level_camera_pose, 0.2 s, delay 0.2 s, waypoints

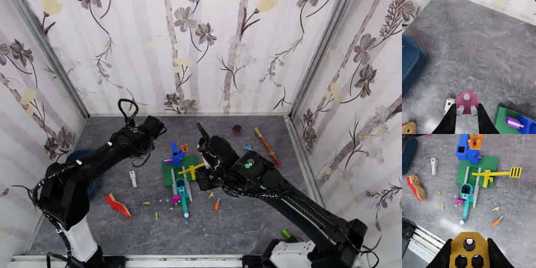R 8 638 343, -38 85 37, 89 22 40, 39. L -268 738 542, -38 76 52, 85 7 52, 23. Camera 903, 0 77 64, 100 0 0
R502660336462585537589522540039 L433685385462576552585507552023

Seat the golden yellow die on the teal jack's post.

R508652331457582538586524546000 L440680382460573556583502555000
